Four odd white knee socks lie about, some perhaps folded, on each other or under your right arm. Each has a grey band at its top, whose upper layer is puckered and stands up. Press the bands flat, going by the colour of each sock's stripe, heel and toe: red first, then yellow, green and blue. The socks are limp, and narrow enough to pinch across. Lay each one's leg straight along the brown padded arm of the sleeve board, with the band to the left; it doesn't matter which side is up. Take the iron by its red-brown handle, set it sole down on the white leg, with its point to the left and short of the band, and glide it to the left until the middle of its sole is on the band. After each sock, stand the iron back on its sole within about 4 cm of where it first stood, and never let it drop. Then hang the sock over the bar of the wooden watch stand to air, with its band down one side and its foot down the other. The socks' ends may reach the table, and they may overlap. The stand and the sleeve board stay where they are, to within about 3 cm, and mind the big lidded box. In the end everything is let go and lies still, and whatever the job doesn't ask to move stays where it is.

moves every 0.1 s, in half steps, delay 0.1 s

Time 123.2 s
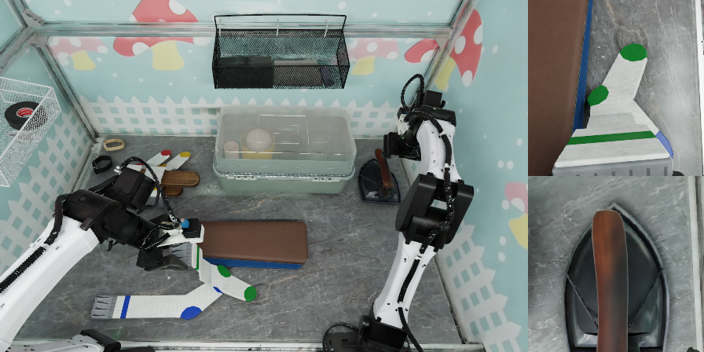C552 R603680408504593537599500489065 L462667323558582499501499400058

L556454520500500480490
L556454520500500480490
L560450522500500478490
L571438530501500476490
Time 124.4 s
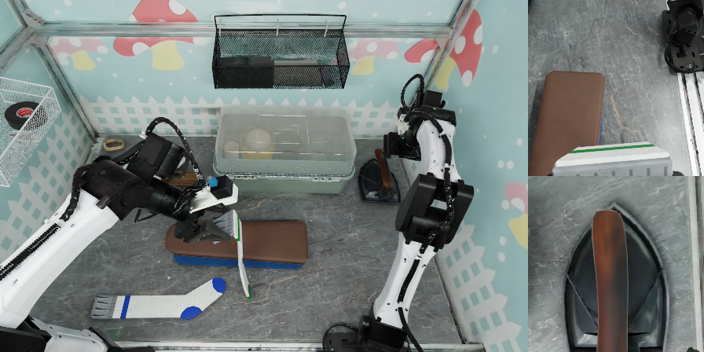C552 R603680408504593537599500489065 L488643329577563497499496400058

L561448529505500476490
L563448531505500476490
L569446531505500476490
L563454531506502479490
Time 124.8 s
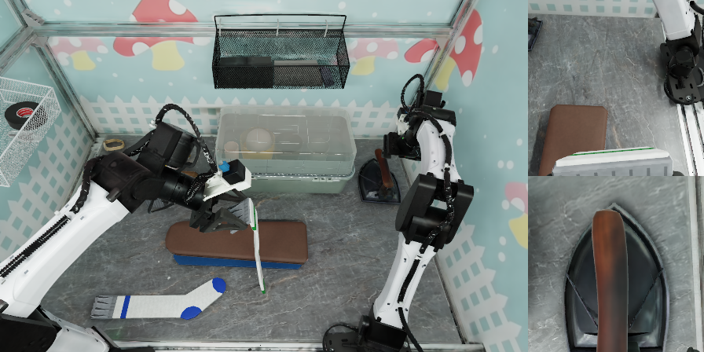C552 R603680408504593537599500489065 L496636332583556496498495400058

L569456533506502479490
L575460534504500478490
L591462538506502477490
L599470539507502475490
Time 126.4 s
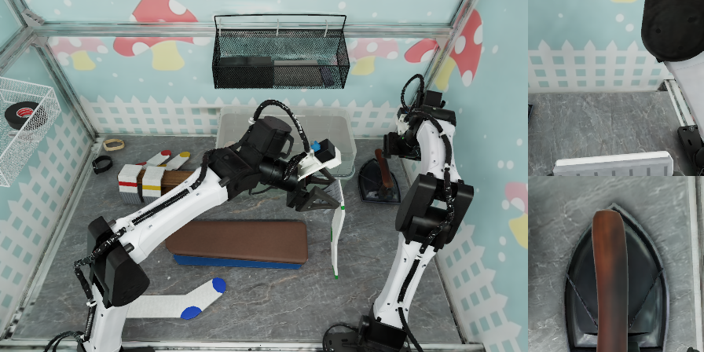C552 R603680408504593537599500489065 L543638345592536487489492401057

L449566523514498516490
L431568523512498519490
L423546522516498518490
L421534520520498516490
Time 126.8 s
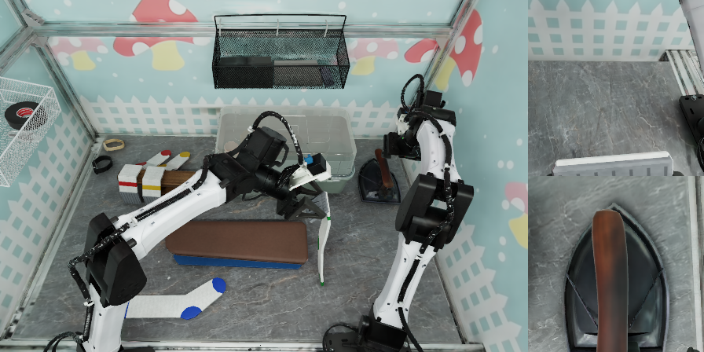C552 R603680408504593537599500489065 L535652346587547486490489401057

L420536516520500518490
L418548517520500522490
L416556519519500526490
L414562519517500528490
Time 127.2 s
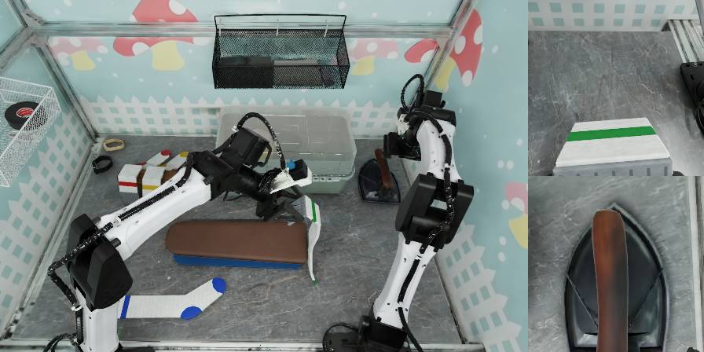C552 R603680408504593537599500489065 L525656346583554486489491401057

L412560519517500528490
L412558517517500528490
L410556517517500528490
L410556515517502530490
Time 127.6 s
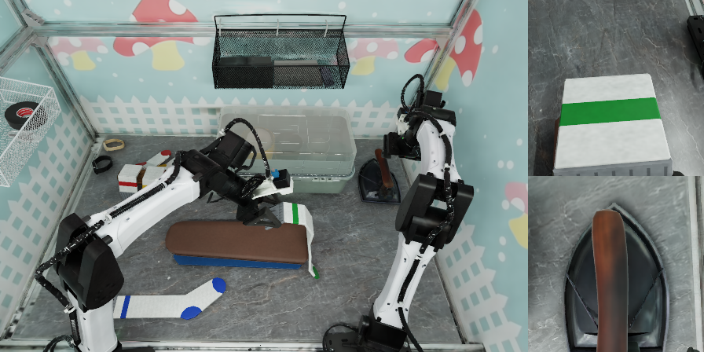C552 R603680408504593537599500489065 L512664347575565487490491401057

L410556515517502530490
L408560514515502532490
L408562512515502534490
L408562512514504536490
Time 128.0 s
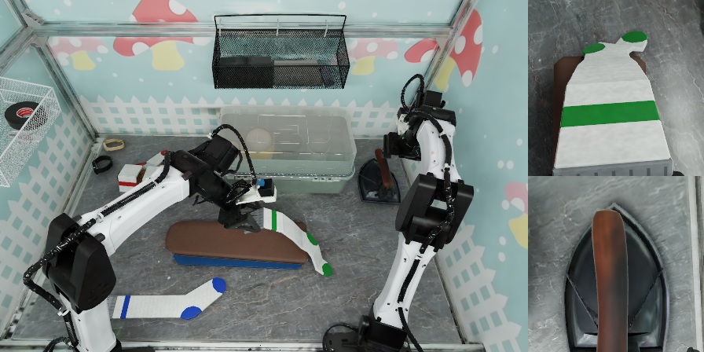C552 R603680408504593537599500489065 L500672348565575489491493401057

R500522502504498500500 L408562512514504536490
R498546504506498501500 L406562514512504537490
R495570506510496499500 L404562514512502537490
R495562514518494498500 L402562512512504539490
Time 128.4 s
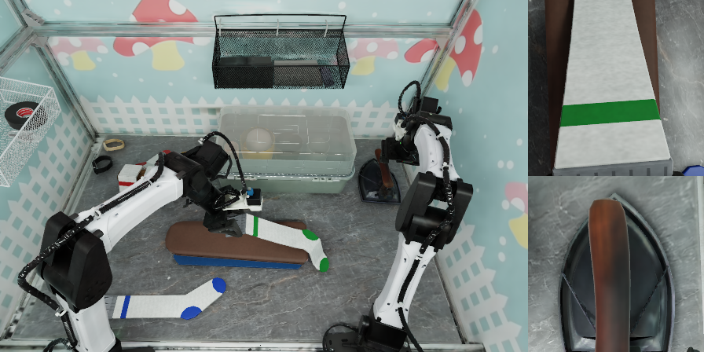C552 R603688407503594534599500489065 L489681349552585490491494401057

R497536524524494497496 L400562510512504539490
R500516534529494495500 L400560510512504541490
R500502534527494495500 L402558510512504539490
R499498528523496496500 L408552510510504535490
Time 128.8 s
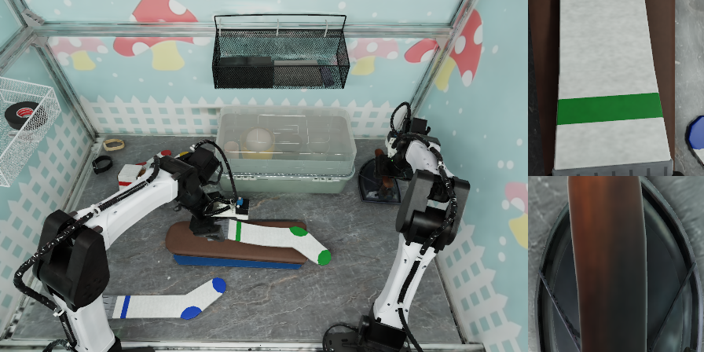C552 R603702406503594535599501490062 L477690350537592492492495400057

R498490522518496498500 L425542508509504529490
R496482518516496500500 L435534509510504523490
R495478514512496499500 L441528508508504519490
R493476509510496501500 L445526508508504515490
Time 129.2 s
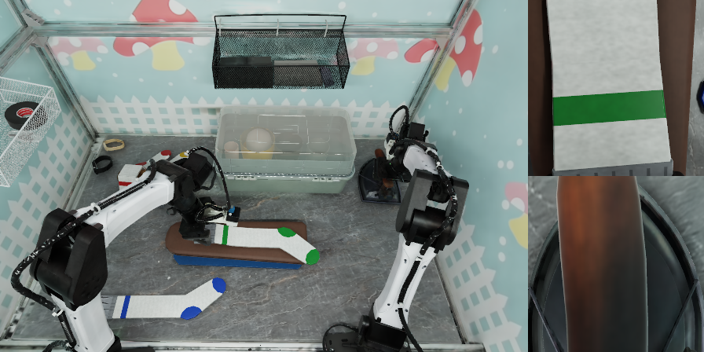C552 R603704408504592539599500490062 L468696350526596493492495400057

R493476507510496501500 L451520509509504513490
R493478505508496501500 L463514508507504511490
R493478505508496501500 L469512509507504509490
R493478505508496501500 L469512507507504509490
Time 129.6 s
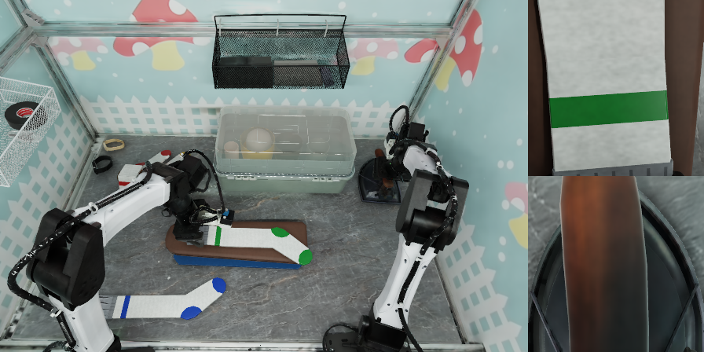C552 R603704409504591541600500490062 L463698350522597494491495400057

R496482504506496499500 L465516506505502509490
R498490502 L463516506505502509490
L463516506505502509490
R500504500 L469512505505502507490
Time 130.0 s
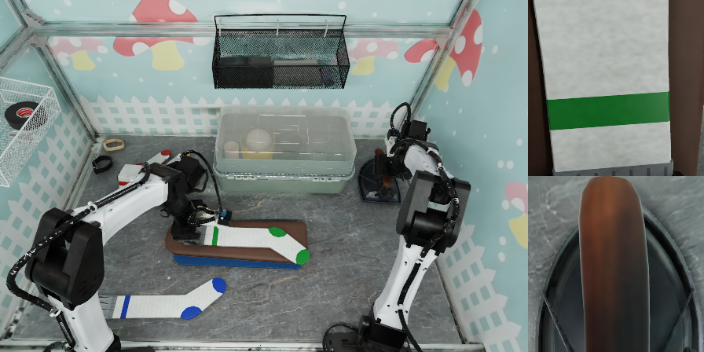C552 R602701409504590544600500492062 L460699350521598494492495400057

R500506498498500500460 L473510505505502507527
R500504498498500500460 L477508504505504507527
R500504498498500502460 L479508504505504507524
R504504498498502500473 L481510508506502505500
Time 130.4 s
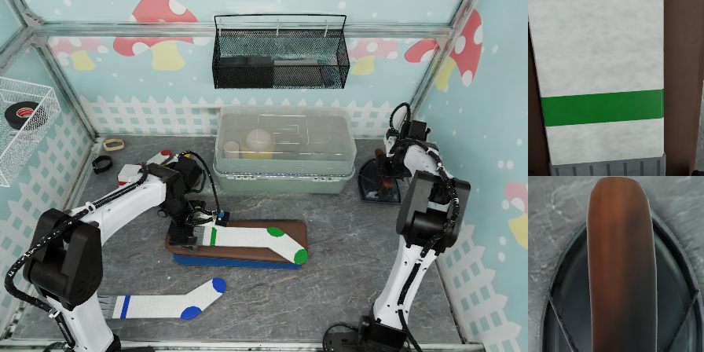C552 R602701409502590544600501493028 L460699350520598494491496400083

R504504498498502500473 L481510504505502507500
R504504498498502500473 L484508502504502504500
R504504498 L486506503
R504504498 L488506501
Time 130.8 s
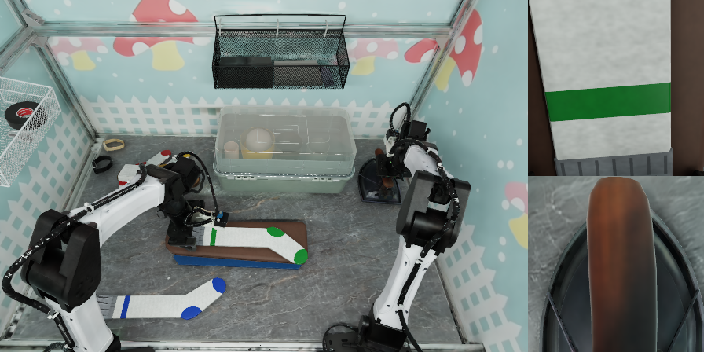C552 R602701409502590544600501493028 L459700351520598496490498401083

R504504498 L492506501
R504504498 L498504498
R504504498 L500504498
hold
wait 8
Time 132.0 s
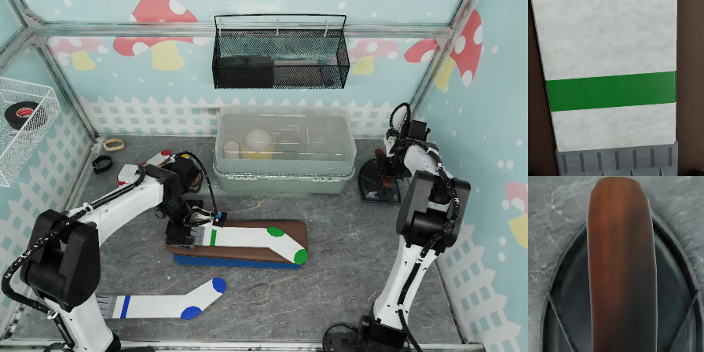C552 R602701409502590544600501493028 L457700351519598496490498401083

hold
L483480494
L463458492
R499492506504500498490 L443438486
R503482512508500497490 L433418483
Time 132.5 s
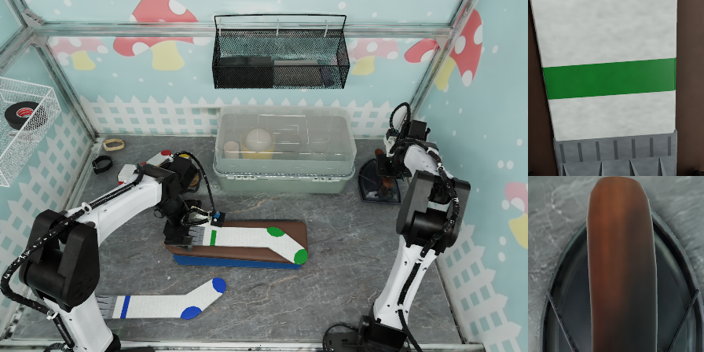C552 R602701409502590544600501493028 L454699351517598495491497400083

R504476515510500497490 L445410484
R508460523515500496490 L446416480505502494500
R509446531521500494490 L440428476504500496500
R510428535525500493490 L429448464502496496500
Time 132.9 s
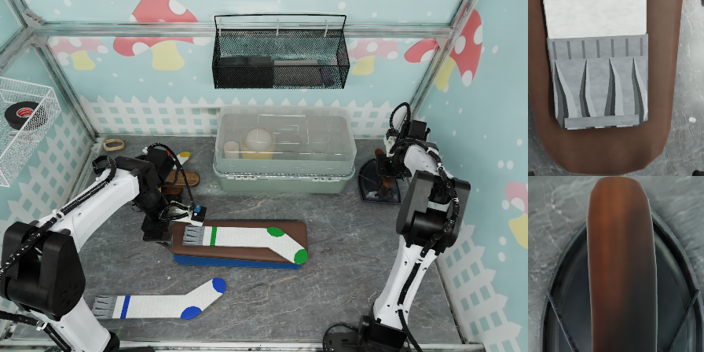C552 R602701409502590544600501493028 L443690349516599496494497400083

R512410539527500493490 L426464460502496496500
R513388526523500494490 L425482452500496496500
R513364511521502494490 L426488454500496496500
R511346489517502494490 L436490459500496496500
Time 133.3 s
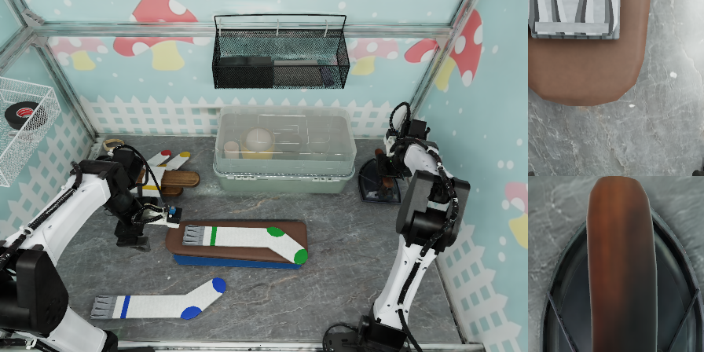C552 R602701409502591542600501493028 L430687344516599497500497400083

R510348497523502494490 L463486474
R513352509529500491490 L487484487502504496500
R516352524537500490490 L505484494504506496500
R515352530539500490490 L507484495505504494500
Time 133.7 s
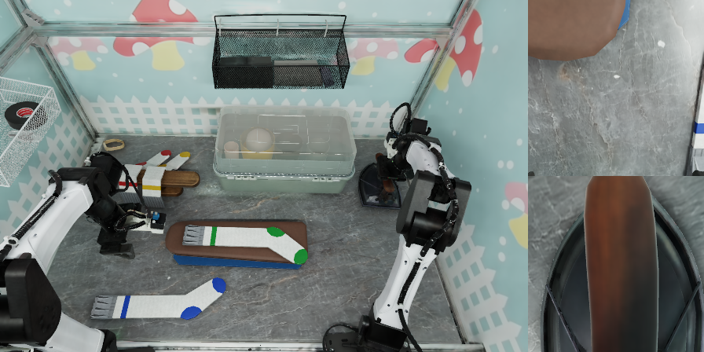C552 R601700404501594533600502492028 L423687340516599497503496400083

R517352532541500490490 L507484495503504494500
R517350534541500490490 L506484497505504494500
R516352536541500490490 L508484499503502494500
R514356538543500488490 L508488501
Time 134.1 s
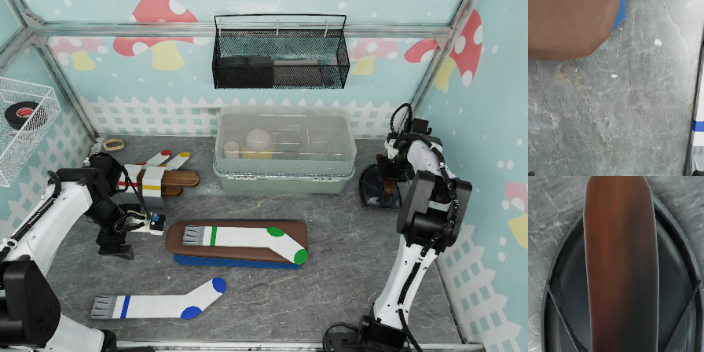C552 R602700402500595531600503492028 L423687339516599497501497400083

R510360543545500489490 L506490503
R503350524539500490490 L483494494502496498500
R501356510533500491490 L469496491502494498500
R498378496525500495490 L452500481502492500500
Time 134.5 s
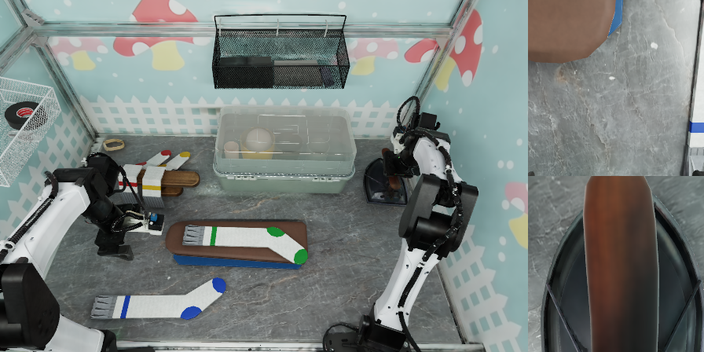C552 R603690402502593536600501490028 L422686339518598498502497400083

R499408486516500498490 L453508473500494500500
R500436482508500499490 L457514469
R499460488506500499490 L470514477496500502500
R500468500508500499490 L478512482496500502500
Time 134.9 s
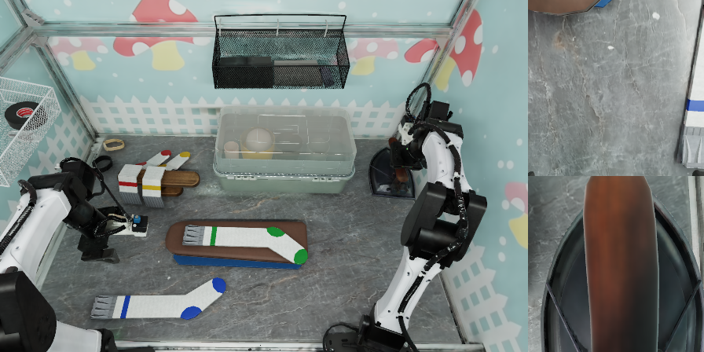C552 R603679399503592539599501490028 L414685336518598501507500400083

R501468510512498497490 L480514482
R504464519517498496490 L478514480
R506462523519498494490 L480512482496498502500
R505460525521498494490 L482512482
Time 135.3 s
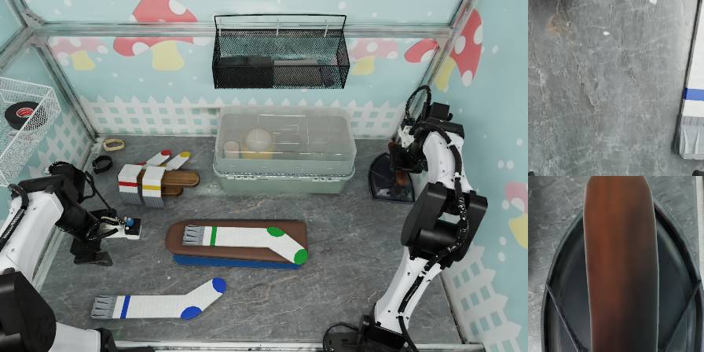C552 R602680396502594535599502489028 L410685335518598501508500400083

R505462525521498494490 L484512482
R505462525519500494490 L488512485
R506468523519500496490 L490512485496500502500
R504478521515500496490 L489512487
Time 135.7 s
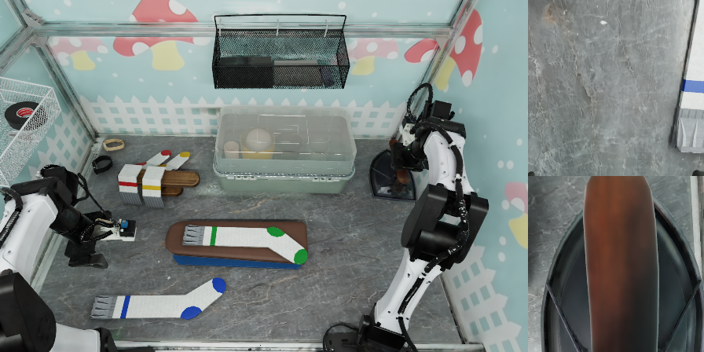C552 R602677397503592539599501489028 L408686334518598502509500400083

R502492518508498497490 L491510487
R503502512 L495510489
R501508506 L499510490
R500510504 L499510490
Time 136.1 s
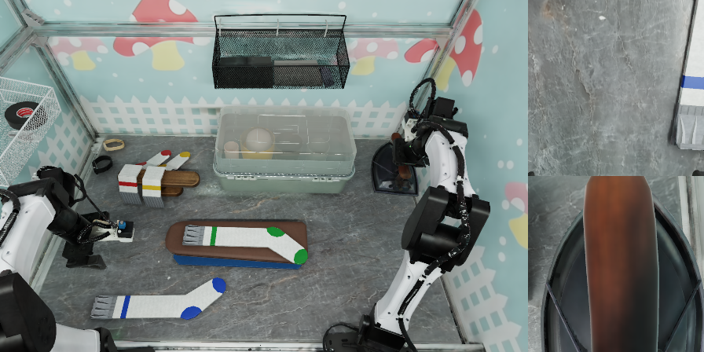C552 R603674399504590543599500489028 L407686333518598502509500400083

R500510504 L499510490
R500510504 L499510490
R500508504 L499508492
R500508504 L496506496
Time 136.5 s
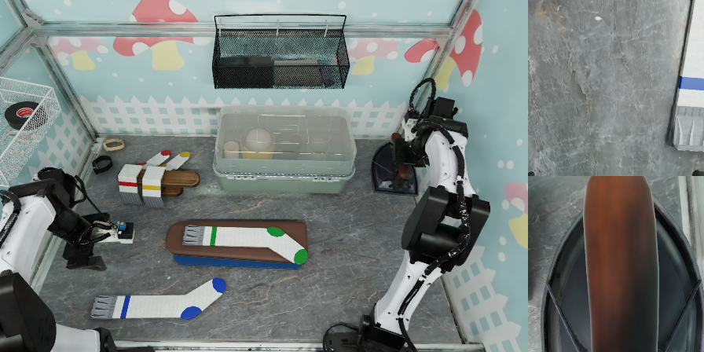C552 R603674399504590543599500490028 L407686332518598501509499400083

R500508504 L496504498
R500508504
R500508504
R500508502
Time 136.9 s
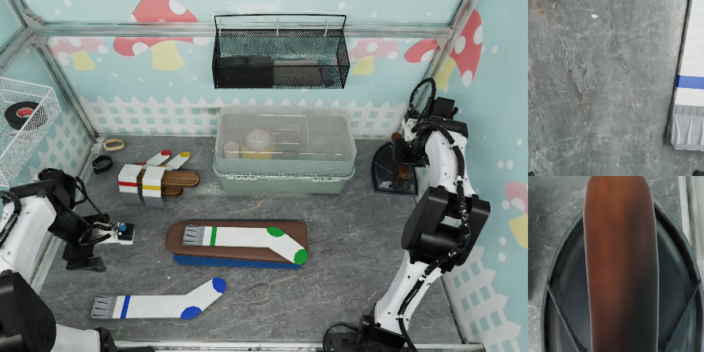C552 R603674399504590544599500490028 L407687332517598500509498400083

R502508502
R502508502
R497508476500494502490
R491508451500488502490
R486508422498480502490
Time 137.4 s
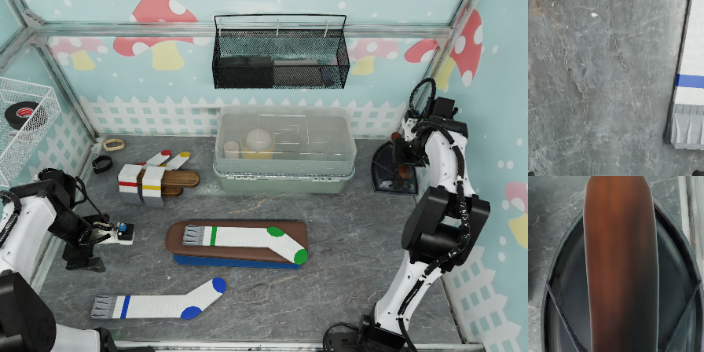C552 R603675399503589545600500492028 L407687332517599500509498400083

R483498394498478502490
R480478381500476500490
R478468383504474498490
R469468390504470500490
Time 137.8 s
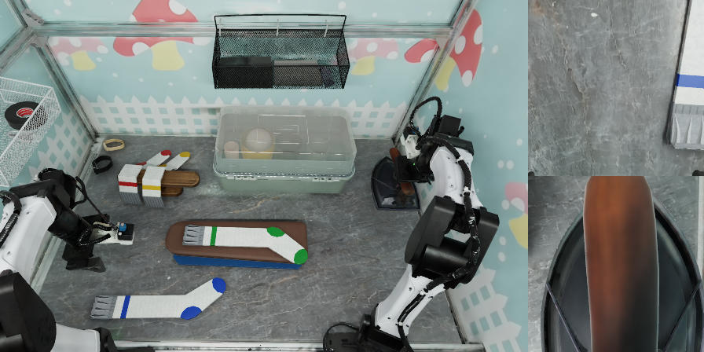C552 R603678386500591542600500500028 L407687332517599500509498400083

R457480395502466504490
R441498395497460508490
R427512394493456511490
R408520398491452513490
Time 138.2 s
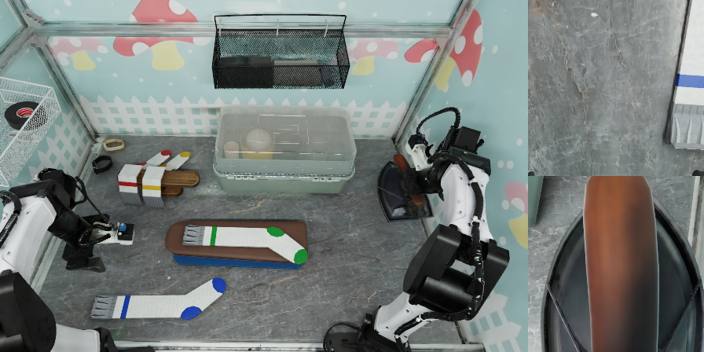C552 R601672374499588547599494513028 L407687332517599500509498400083

R397520405488450515490
R386516420490448517490
R378514433490446517490
R367516446492444519490
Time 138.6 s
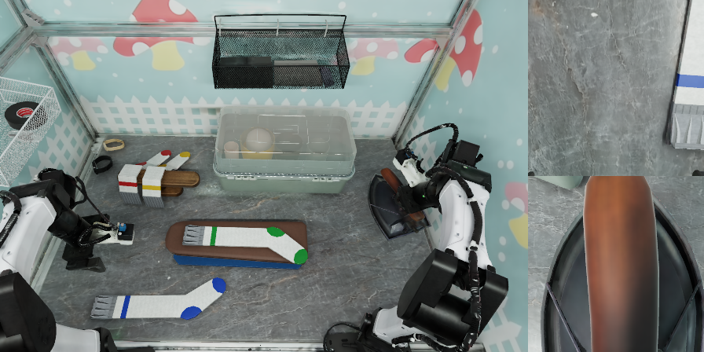C552 R593672363492589544594492533028 L407687332517599500509498400083

R360520451490444523490
R360522451487446525490
R365524448484450522490
R369526444482452522490
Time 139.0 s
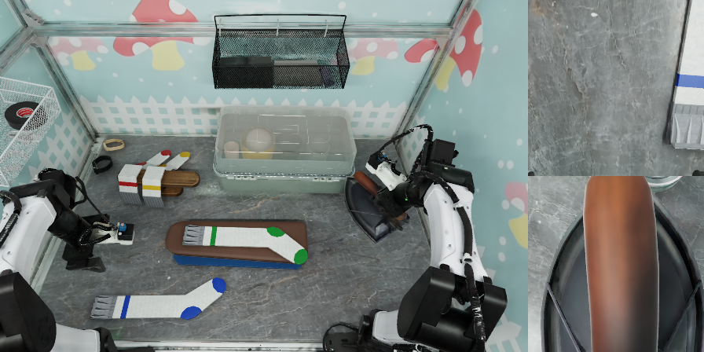C552 R577670362482588543582490556028 L407687332517599500509498400083

R374526440480452520490
R376526439480454520490
R378526437478454520490
R378524437478454520490
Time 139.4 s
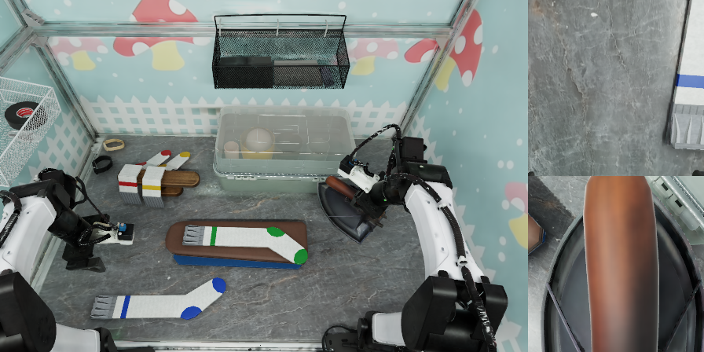C552 R562671361473589538567489574028 L407687332517599500509498400083

R380524435476454518490
R384524435474454517490
R386524436474454515490
R390522440472454515490
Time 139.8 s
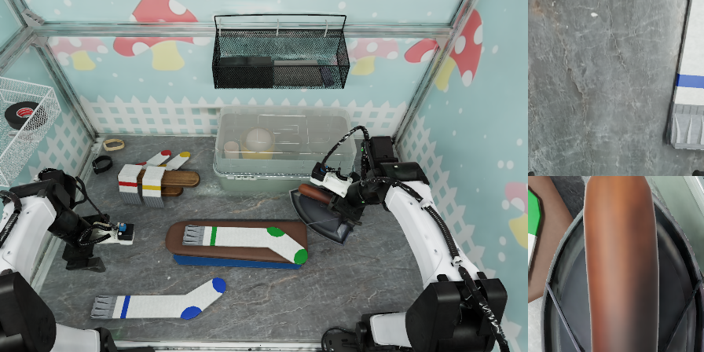C552 R546671358465588531548488587028 L407687332517599500509498400083

R391524444472454513490
R393520450471454511490
R394514453473454511490
R394510453475456511490
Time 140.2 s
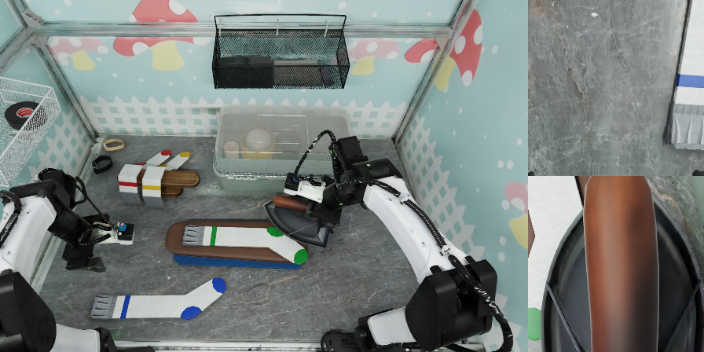C552 R530672355460589521527490596028 L407687332517599500509498400083

R397510451475460511490
R399514451473468509490
R398516453473476509490
R400518459473486507490
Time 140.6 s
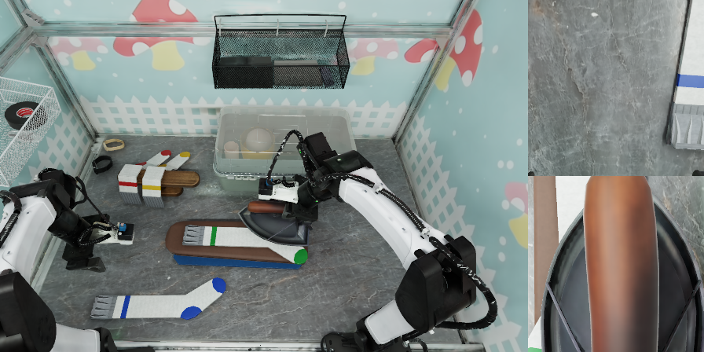C552 R515672354457589513509490599028 L407687332517599500509498400083

R401516463473494507490
R421528470473500507490
R442540474475502505490
R474552475476504501490
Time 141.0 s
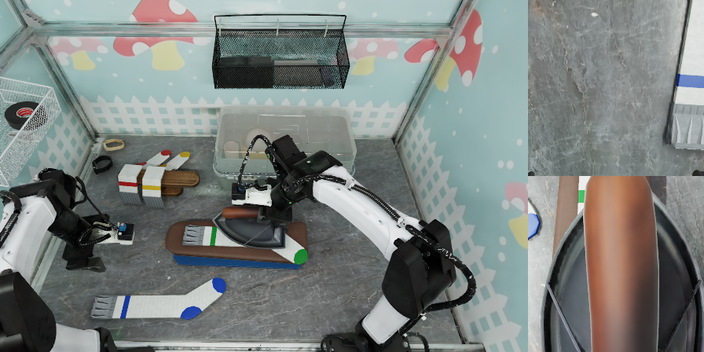C552 R500674352454588508502491600028 L407687332517599500509498400083

R495560471474504497490
R514568463471504491490
R525580454467504485490
R535586449462504478490
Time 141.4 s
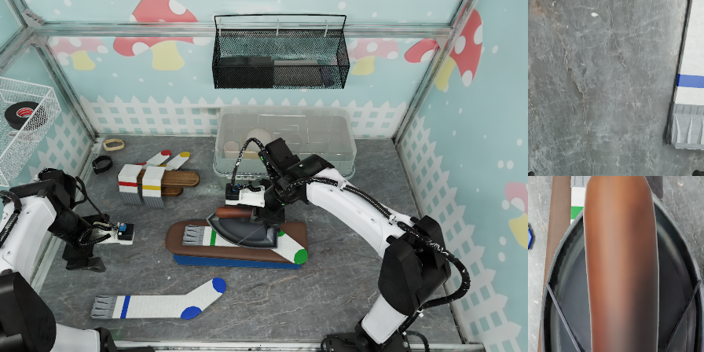C552 R497676353452587509503491600028 L407687332517599500509498400083

R540590446461506474490
R528588447461504474490
R516592445461504472490
R502592446461504472490
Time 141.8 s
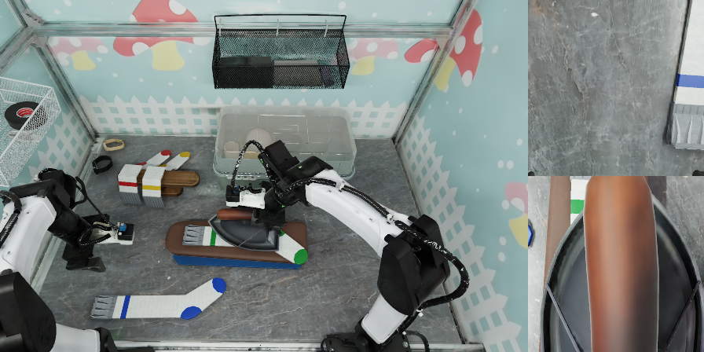C552 R497678353453588509505493600028 L407687332517599500509498400083

R490590445461504472490
R482584442461502474490
R474576441460504476490
R462576442462500476490
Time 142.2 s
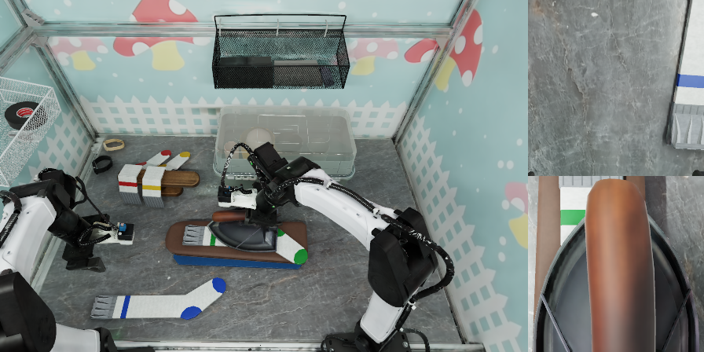C552 R493681354456589509507494600028 L407687332517599500509498400083

R454576443465500474490
R452578445467500472490
R449582446467502470490
R447582446467502468490
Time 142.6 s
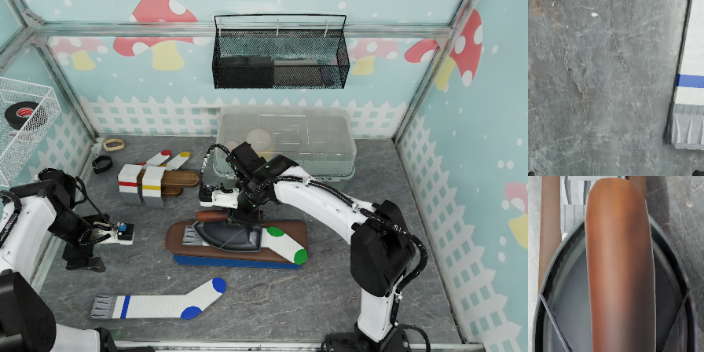C552 R479681354457590508506494600028 L407687332517599500509498400083

R451586449467502466490
R463588448465502466490
R475590447468502464490
R492590445468502464490
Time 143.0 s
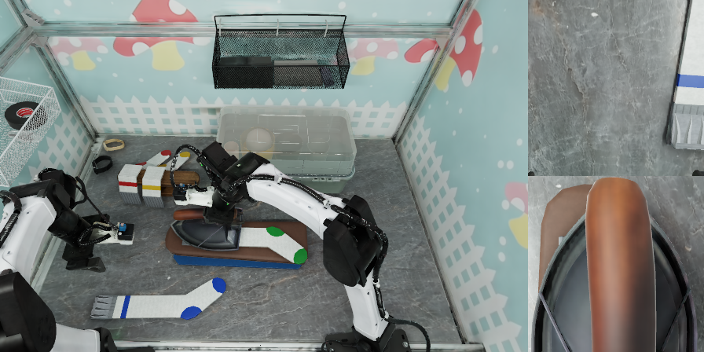C552 R467681355457590507505494600028 L407687332517599500509498400083

R502592444468502464490
R510594443468502464490
R512594441468502464490
R514578445473500473490
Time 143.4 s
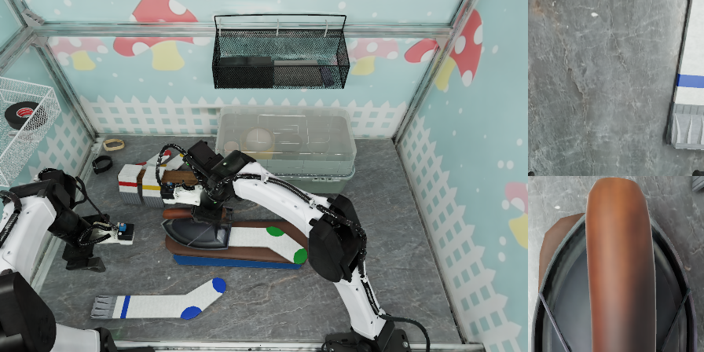C552 R461681356458590507506495600028 L407687332517599500509498400083

R513560449476498481490
R509540453479496490490
R503520456484496500490
R510496459483496504490
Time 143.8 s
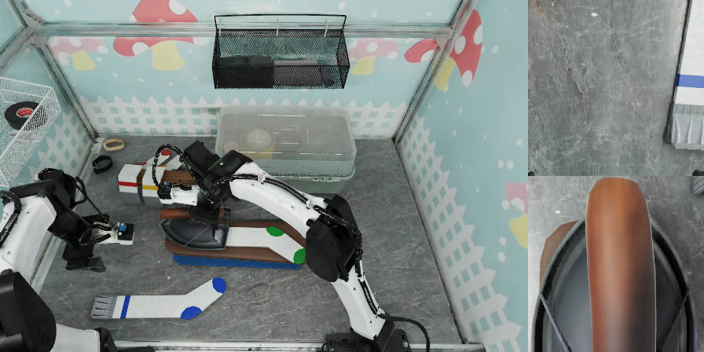C552 R459681356458590507506495600028 L407687332517599500509498400083

R520474462485496506490
R534456461485496506490
R546438461485496504490
R543440456485496504490
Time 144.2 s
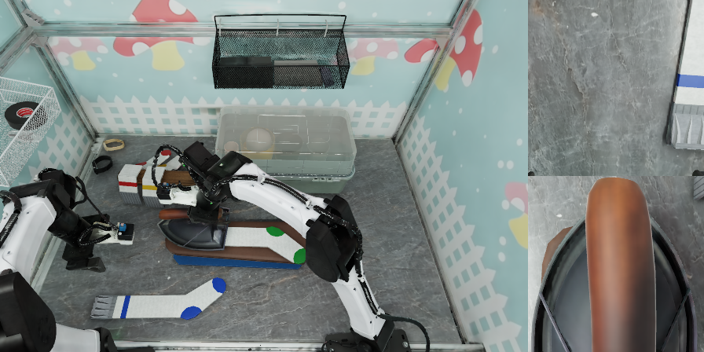C552 R459680355456590506505496600028 L407687332517599500509498400083

R542444460488496503490
R538450462488498503490
R532456461488496503490
R530462461488496503490
